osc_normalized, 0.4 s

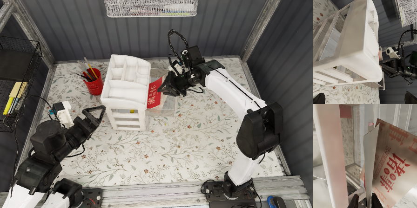R 366 -50 211, 13 73 -67, -7 -66 -74, 13. L 232 183 266, 82 -49 -30, 1 -52 86, 96. Camera -94 -2 851, 53 -3 -85, -5 -100 0

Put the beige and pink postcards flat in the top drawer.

[-0.008, -0.027, -0.020, -0.212, 0.027, -0.004, 0.51, 0.000, 0.000, 0.000, 0.000, 0.000, 0.000, -0.99]
